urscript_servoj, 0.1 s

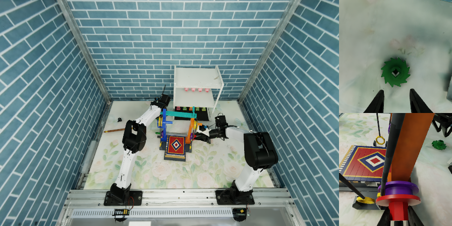R joints 6 103 56 -19 -60 -69, 337 -123 83, 11 88 -46, 99 -8 9, 24. L joints -24 136 119 -49 -18 -36, 530 124 71, 48 13 -87, 27 -96 1, 37. Camera -122 58 892, 63 -1 -78, -1 -100 0
servoj([0.1044, 1.8049, 0.9715, -0.3262, -1.0426, -1.2072]) # right
rq_move(190) # right
servoj([-0.4200, 2.3753, 2.0818, -0.8558, -0.3223, -0.6265]) # left
rq_move(153) # left

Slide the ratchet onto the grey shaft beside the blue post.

rq_move(255) # right
servoj([-0.4089, 2.4230, 2.0870, -0.8157, -0.3160, -0.6194]) # left
rq_move(152) # left
